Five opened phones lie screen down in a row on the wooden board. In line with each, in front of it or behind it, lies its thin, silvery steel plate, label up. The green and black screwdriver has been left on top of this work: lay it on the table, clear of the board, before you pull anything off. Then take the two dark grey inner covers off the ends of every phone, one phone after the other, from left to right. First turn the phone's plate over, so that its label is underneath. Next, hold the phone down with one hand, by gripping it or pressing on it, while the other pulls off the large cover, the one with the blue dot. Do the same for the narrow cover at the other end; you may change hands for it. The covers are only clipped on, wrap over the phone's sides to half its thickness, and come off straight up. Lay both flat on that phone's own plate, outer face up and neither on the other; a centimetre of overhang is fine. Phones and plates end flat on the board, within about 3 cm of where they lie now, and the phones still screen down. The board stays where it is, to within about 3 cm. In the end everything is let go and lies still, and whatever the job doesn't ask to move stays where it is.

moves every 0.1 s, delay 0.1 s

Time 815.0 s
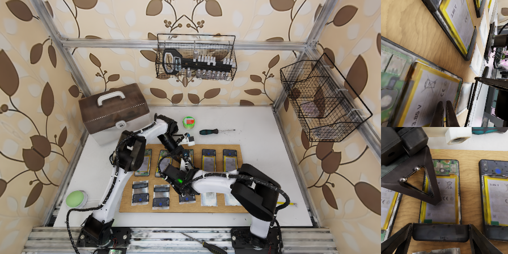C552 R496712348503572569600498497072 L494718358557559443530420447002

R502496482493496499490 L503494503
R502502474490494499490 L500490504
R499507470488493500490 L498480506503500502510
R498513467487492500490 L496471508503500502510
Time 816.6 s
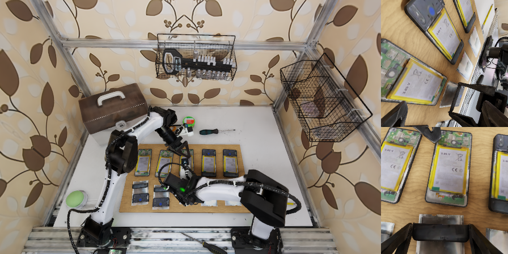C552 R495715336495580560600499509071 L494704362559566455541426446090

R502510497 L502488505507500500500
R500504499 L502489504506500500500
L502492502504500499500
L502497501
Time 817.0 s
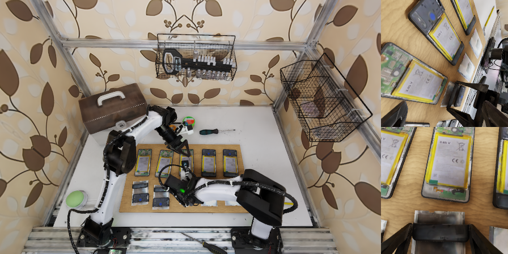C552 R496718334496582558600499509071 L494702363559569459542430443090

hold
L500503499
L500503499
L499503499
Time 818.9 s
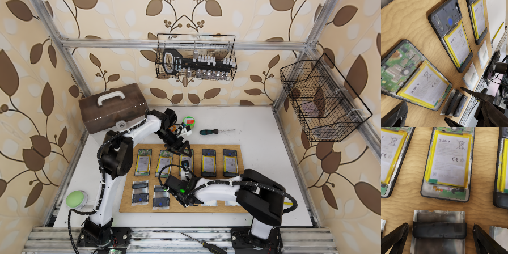C552 R496718334496582557600498509083 L495705364561573470559433455090

R500473501502501501500 L513466528502441491500
R504468499502501500500 L512464526499438485500
R525466488503506497500 L509461520496438477500
R545468477504511494500 L508456517495439470500
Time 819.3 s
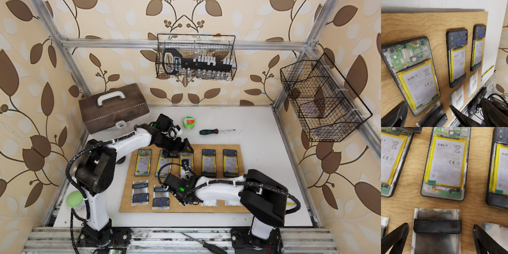C552 R497714334498582557600496508083 L495702363568573501573432493090

R557474464506512494504 L505451510494443462500
R565482457506512495500 L503446505494447456500
R556496458505510501505 L500449499494457456500
R542504463505508508500 L497452495495465458500
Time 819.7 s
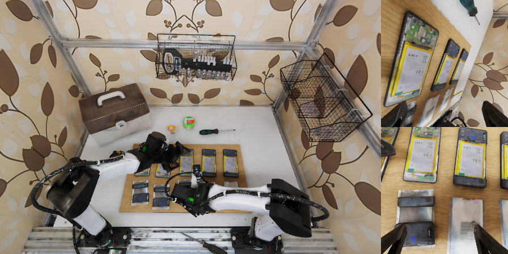C552 R511707323505580560600494501086 L493699355575559531549420535090

R529509473504505507500 L498463497497477468500
R520511481502502504500 L499474499499485478500
R511505492502502502500 L502475506502491485500
R506501498 L503476509504494490500
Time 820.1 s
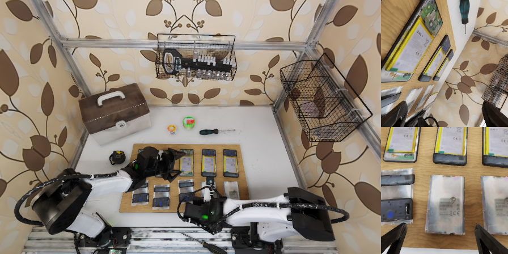C552 R520710313503579561600497498088 L491697349579545542521416550090

R502497501502502502500 L503476510505495492500
R502497501 L503477509506496493500
R502497501 L503478509506497494500
R502497501 L503478509507497494500
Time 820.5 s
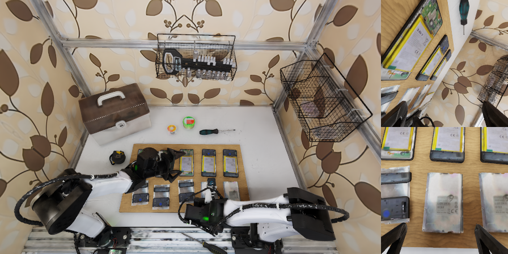C552 R520711313503579561600498497088 L492696350579543544517416551090

R502497501 L502480508506497495500
R502498501 L502485506505498496500
R503499500 L502492504503499498500
R502500500 L501497502
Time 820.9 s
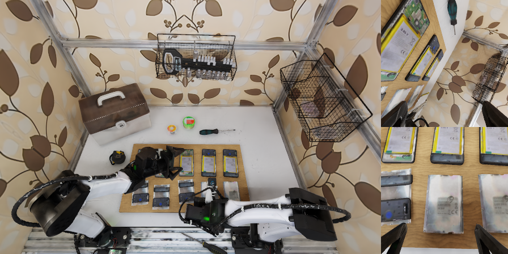C552 R520710313502578562600500496088 L492692351579537548513413547090

hold
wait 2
R499503501500500500500
R498505503500500502500
R497509504
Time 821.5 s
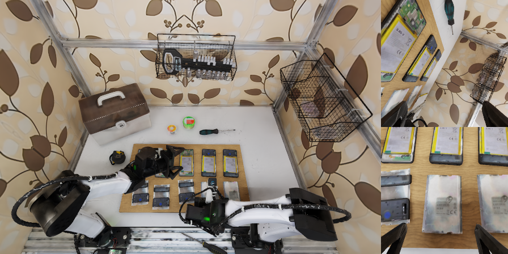C552 R521710313503578562600499496088 L492691352580536548512412546090

R495512504
R494515504
R495519504
R497519503
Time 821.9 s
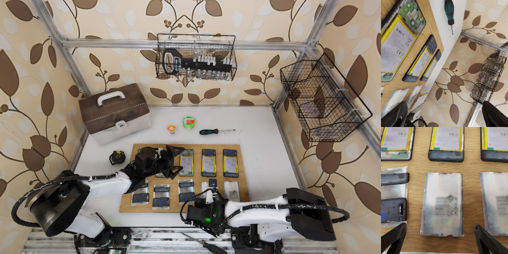C552 R521714313502578562600500496088 L492691352580536548512412546090

R496516502
R495513502500500501500
R495511502
R497510502
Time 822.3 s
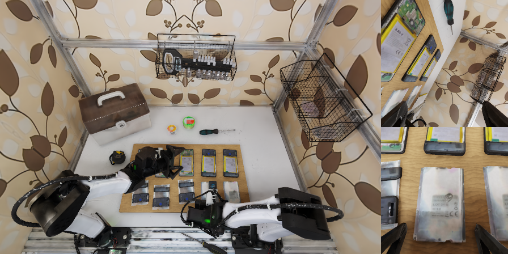C552 R522719314502578562600500496088 L492691352580536549512412546090

R499510502499500499500
R499507502
R499506501
R499506500
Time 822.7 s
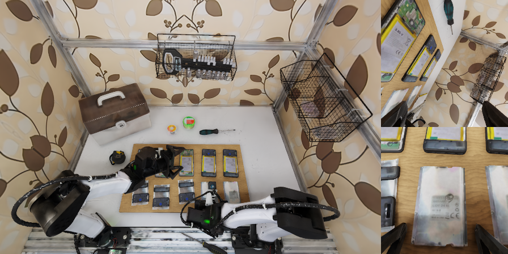C552 R521720314503577563600500496088 L492691352580536549512412546090

R499506500
R499506500
R499506499
R499506499498500500495
R500506498497500500495
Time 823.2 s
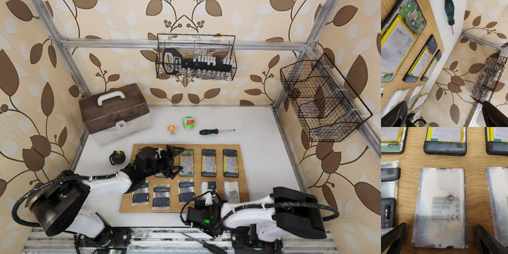C552 R521720315503577564600500496087 L492691352579537548512412546090

R500506498497500500491
R500506497497500500491
R500506497497500500491
R500506496496500500491
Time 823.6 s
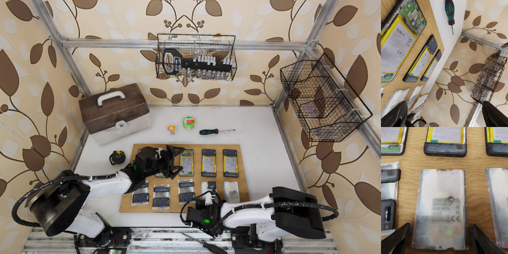C552 R521720315503576565600500496076 L492691352579537548512412546090

R500505496496500500491
R501505496496500500491
R501505496496500500491
R501505496496500500495
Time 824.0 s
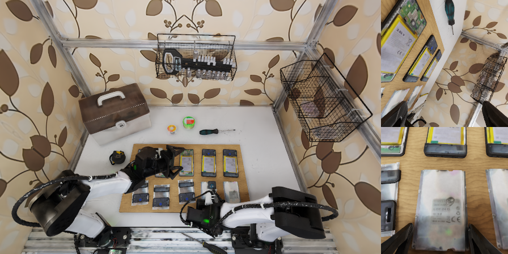C552 R521720315503576565600500496071 L492691352579537548512412546090

R501505496496500500495
R501505496496500500495
R501505496496500500506
R500505496496500500500
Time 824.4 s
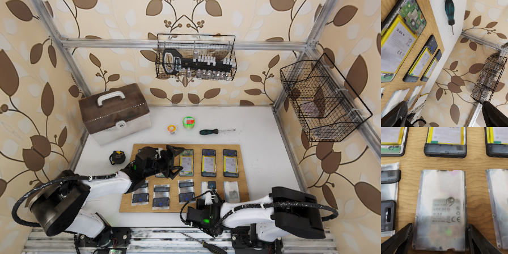C552 R521720315503576565600500496071 L492691352579537548512412546090

R501505496496500500500
R500505496496500500500
R501505496496500500500
R501505496496500500500
R501505496496500500500
R497495503502500501500 L502498500
R494485510508501503500 L503497499500500498500
R493478510508501503500 L506497498501500497500
R492471510508501504500 L508497495501501497500
R492463509507501504500 L510495493501501496500
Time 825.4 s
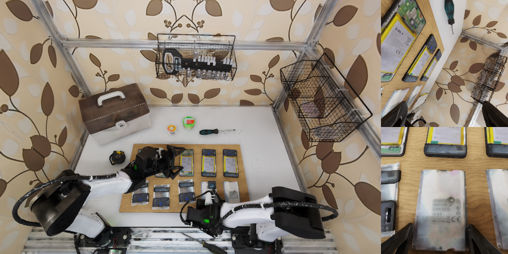C552 R521719315503576565600500496071 L493691351580536548512412546090

R494457508506502505500 L511493492501501495500
R491462510503507516500 L512493492501501494500
R489469511501513526500 L512494491501501494500
R482466517497520544500 L512494491501501494500
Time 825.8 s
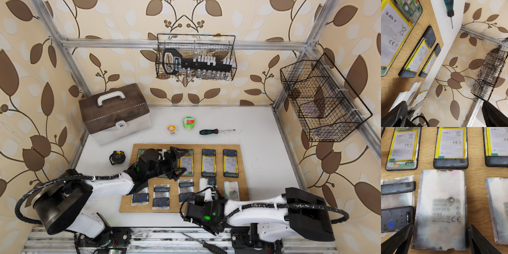C552 R519711317498575566599509493071 L497690349582534546512411545090

R475460521495524559500 L512494490501501493500
R473452526495525569500 L512494490501501493500
R472447527496523573500 L511495489500500494500
R473443526497517573500 L510495489500500494500
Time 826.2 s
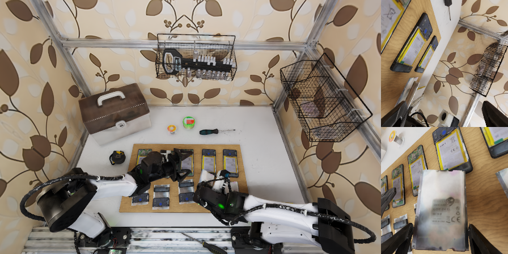C552 R516702323475573564577555467071 L502689346585530544509410543090

R475438525499513572500 L510496489500501494500
R481440522502508564500 L508498490499501495500
R485441518505504556500 L506499490499501496500
R491455514506503539500 L503499491499501497500
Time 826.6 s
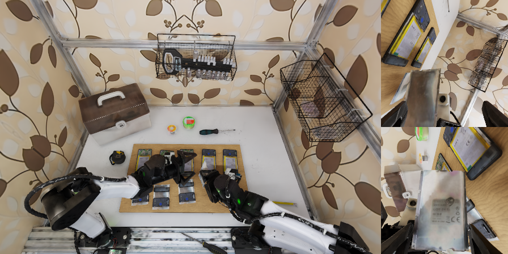C552 R514693331448553567525585453071 L505688343587527542507410543090

R496466512506503525500 L501500493
R496471508506502516500 L499502496
R497474506506502511500 L499502496
R496476504506501509500 L498503497
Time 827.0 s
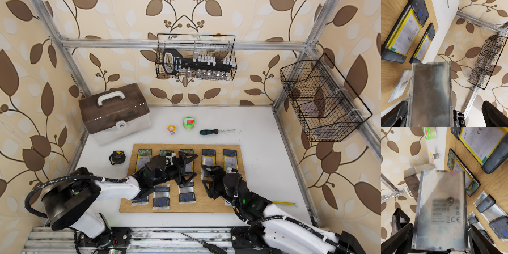C552 R514689333441542569505587452071 L507687342587525542506410542090

R497477504506501507500 L498503497
R498478504506501507500 L498503497
R498478504506501506500 L498503497
R498481504505501506500 L498503497
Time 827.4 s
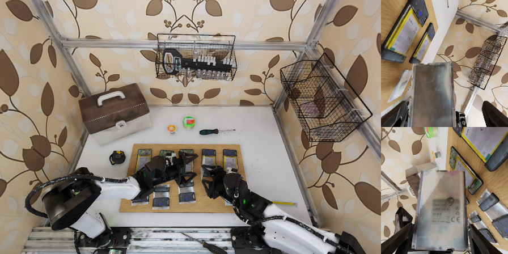C552 R513688333439539569503588453071 L507688341587525542506410543090

R499486504504501504500 L499502498
R500491503503501502500
R500494502
R500496501
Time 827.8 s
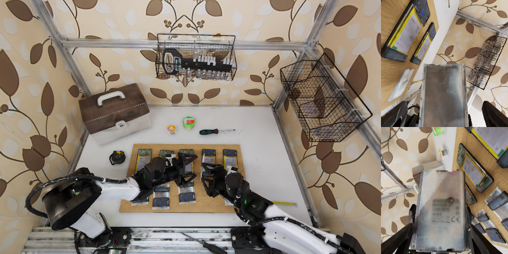C552 R513684334438534571499590456071 L506688341587525542505410543090

R500498501
R500498501
R500498501
R500498500
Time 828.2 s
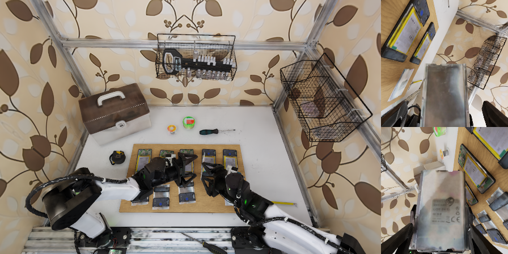C552 R513684334439534571498590456071 L506688341587525542505410543090

hold
hold
hold
hold
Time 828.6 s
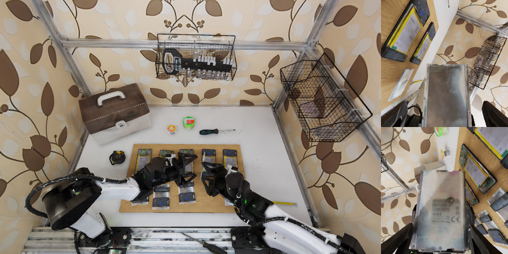C552 R513683334439533572498590456071 L506688341587525542505410543090

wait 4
L501501501
L503501502
L510501503
L517498504
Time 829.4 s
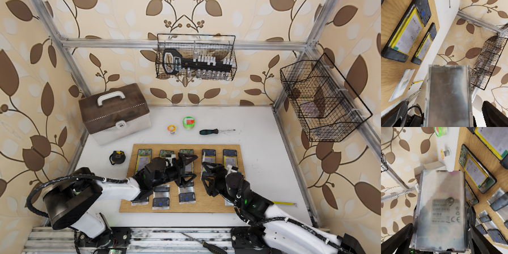C552 R513684334439534572499590457071 L506689341587526542505410544090

L523494505
L525489507
L520488506
L515489505
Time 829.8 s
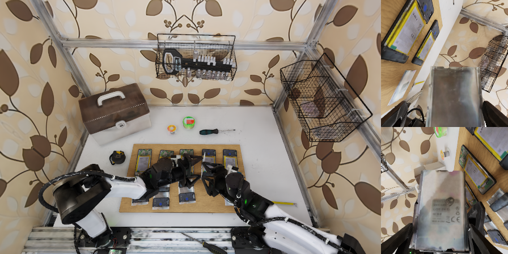C552 R514684335440534572499590457071 L512691341587527541507411544090

R497499499 L511489503
R496499498 L509489501
R496499498 L508489501501502498495
R496499498 L508490500501502498495
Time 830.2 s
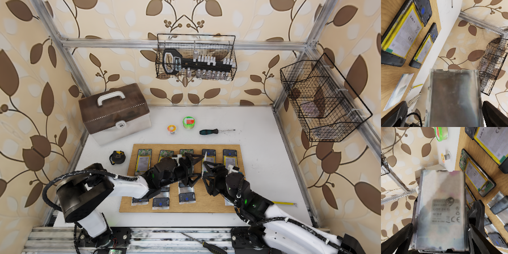C552 R514684335441534573498590457071 L513691343586527544506410544090

R497499498 L508490500501502498491
R496498498 L508491499501502498491
R496498498 L507492499500502498491
R496499498 L506494497500503499491
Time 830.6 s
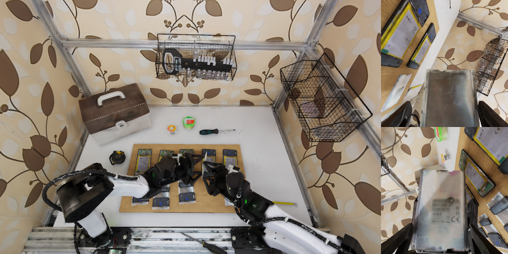C552 R515684335441534574498590457071 L514690343586526544505410544078

R496498498 L505495497500503499491
R496497497 L505496496501503499491
R496497497500498502500 L504498495500503499491
R496497498 L504499495500503500491
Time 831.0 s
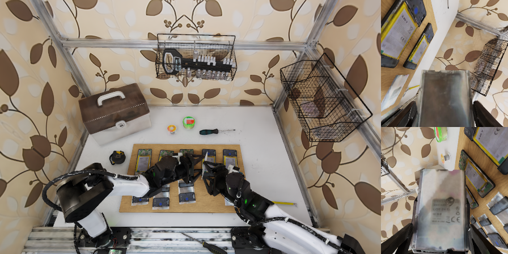C552 R515684335442534573498590456071 L514689344586526545504410544065

R496497498 L503499494500504500491
R496496498 L503500494500504500491
R496496499 L503501494500504500491
R496495499 L503501494500504500491
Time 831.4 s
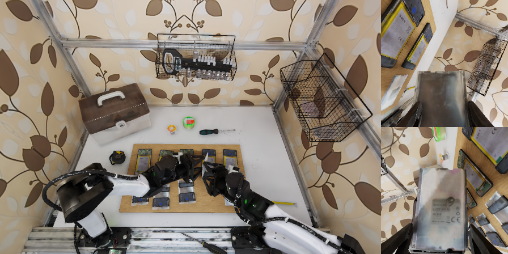C552 R515685335441535573499590456071 L514688344586525545503410543052

R496494499501499502500 L503501493500504500491
R496493499502499503500 L502502493500504500491
R496493500502499503500 L502502493500504500491
R496493500502499503500 L503502493500504500491
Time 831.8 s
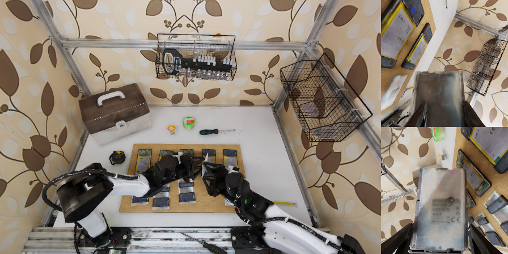C552 R515685335441536572499589455071 L514688345586525545503410543040

R496493500502499503500 L503502493500504500491
R497492500502499503500 L503502493500504500491
R498493501502499503500 L502501494500503500491
R498493501502500502500 L502501494500503500491
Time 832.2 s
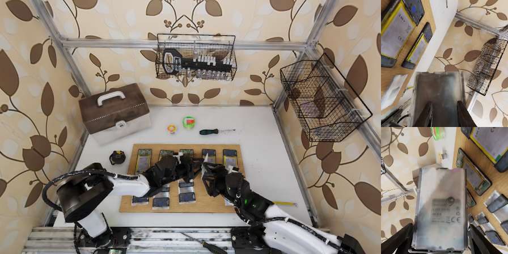C552 R514685334440536572499589455071 L514688344586525545503410543027

R498494501 L502502494500503500491
R499494502 L502502495500503500491
R499494502 L501502495500502500492
R499494502 L501502495500502501493
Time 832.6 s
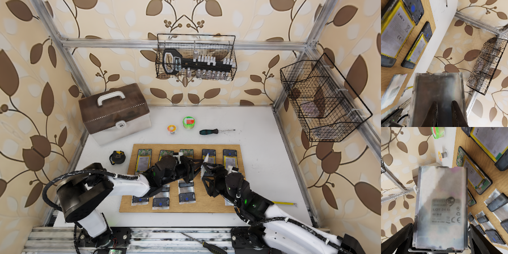C552 R514685334440536571499589455071 L515688344586525545503410543014

R500494502 L501501495500502501495
R500493502 L501501495500502501495
R500494502 L501502495500502500495
R500495502 L501502495
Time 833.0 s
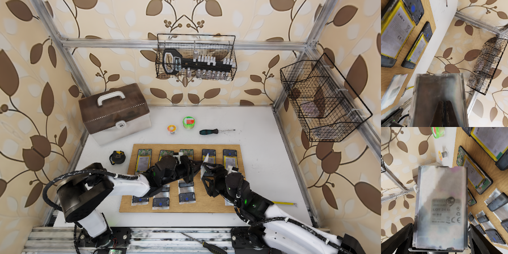C552 R514685334439535571499589455071 L515688344586525544504410543001

R500495502 L501501495
R500495502 L501501495
R500495502 L501501496499502500506
R500495502 L501501496
R500495502 L501501495
R500495502 L501501495
R500495502 L501501496
R500495502 L501501496
R500495502 L501501496
R501495502 L501501496
R501495502 L499502496499502500514
R500495502 L497502497499502500505
R501496502 L495502498499502500523
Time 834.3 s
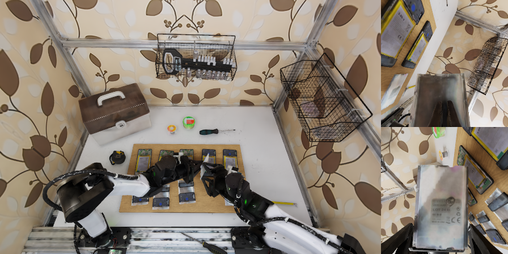C552 R514684334439535572499590456071 L515688344586525544504410543006

R501498501 L493502500500501500520
L493501500500501500540
R502504500 L493499501501501499540
R502505500 L492499501500503498540
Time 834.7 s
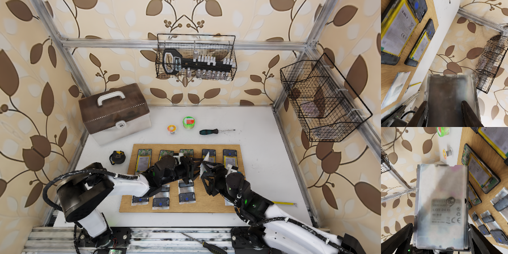C552 R513682335439532572497590457071 L514689343588525541505410544048

R503504501 L492500499499505498534
R504507500 L491497501500505496520
R504510500497501497500 L491495502501505495508
R505513499497501496500 L492495503501503495500
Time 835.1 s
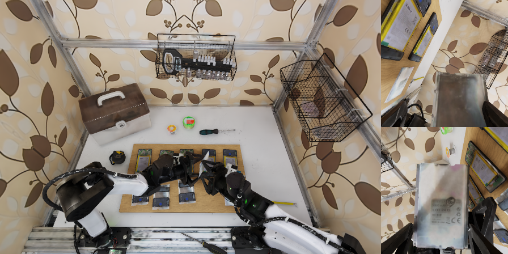C552 R512680335438530572495591459071 L514690341591525534508411545091

R505512500497501496500 L492495504502502496500
R505511500497502497500 L493494505502499496500
R505510500497502497500 L493494506502498497500
R504508500498501498500 L494492508503496497500
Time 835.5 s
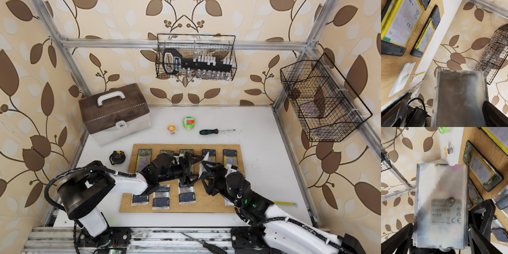C552 R512681334438531572497591458071 L513691340593524528509412546091

R504507501 L494492509503496497500
R503506501 L494492509503495497500
R502505501 L495493508502496498500
R502505500 L496494509502496498500
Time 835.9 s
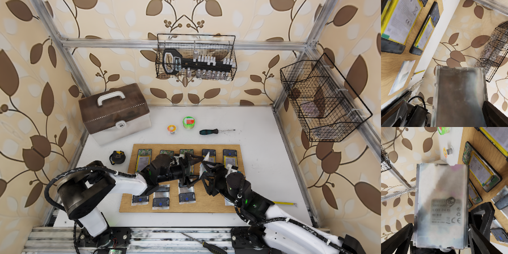C552 R513681334438532572497590457071 L513690339594522527508411545091

R501504500 L497495508501496499500
L497500506500496501500
R500496502 L498503503499497502500
R500495502 L498503502499498502500
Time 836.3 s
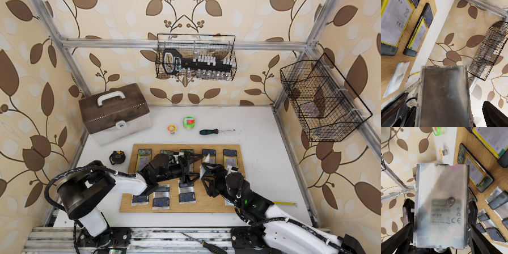C552 R513684334438535571499589455071 L513688341594519530505410543091

R500495502 L498504500
R499495501 L499505499
R499495501 L499506499
R499496501 L500505499
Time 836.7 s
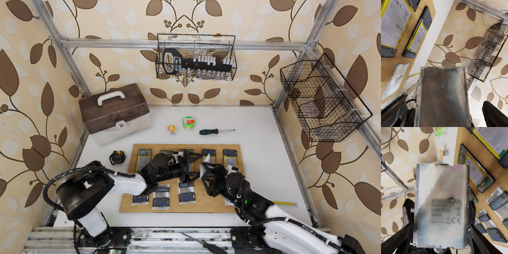C552 R513684334438534571499590456071 L512688342593519531504410543091

R500497501 L500503499
hold
hold
hold
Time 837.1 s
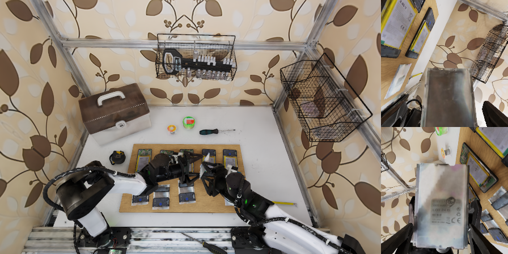C552 R513683334438533571498590457071 L512689341593521531505410544091

hold
L501499499500502499500
L502498499500503498500
L503498502500504498500
L505497504500505497500
L507498505500504497500
